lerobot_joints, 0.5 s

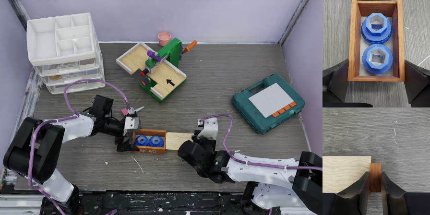R joints 61 71 25 -10 53 48, 218 -149 69, 86 -7 -50, -7 -100 2, 17. L joints -20 94 39 -9 56 60, 238 82 46, -6 -87 -49, -100 7 -1, 76. Camera -153 4 980, 49 -1 -87, -1 -100 0
{"right_j1.pos": 61.4, "right_j2.pos": 70.5, "right_j3.pos": 25.4, "right_j4.pos": -10.5, "right_j5.pos": 52.8, "right_j6.pos": 47.6, "right_grip.pos": 19, "left_j1.pos": -20.2, "left_j2.pos": 94.1, "left_j3.pos": 39.2, "left_j4.pos": -8.7, "left_j5.pos": 56.2, "left_j6.pos": 60.1, "left_grip.pos": 86}

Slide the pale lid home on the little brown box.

{"right_j1.pos": 62.3, "right_j2.pos": 74.2, "right_j3.pos": 28.0, "right_j4.pos": -10.5, "right_j5.pos": 53.4, "right_j6.pos": 48.8, "right_grip.pos": 1, "left_j1.pos": -20.3, "left_j2.pos": 93.9, "left_j3.pos": 39.2, "left_j4.pos": -8.7, "left_j5.pos": 56.0, "left_j6.pos": 60.0, "left_grip.pos": 72}
